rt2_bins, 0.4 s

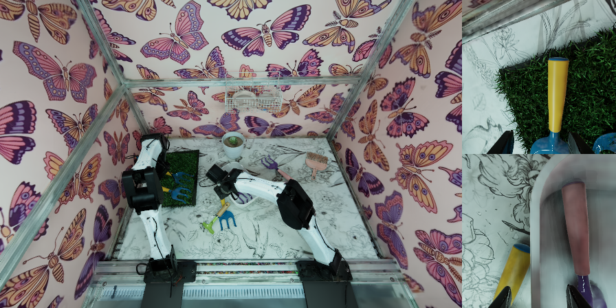R 344 92 60, 40 11 -91, 58 -80 16, 43. L 366 415 117, -20 28 -94, 92 -28 -28, 43. Camera -121 56 905, 63 1 -77, -1 -100 -1

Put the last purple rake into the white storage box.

0 132 118 179 127 131 130 99 128 128 128 128 128 128 130
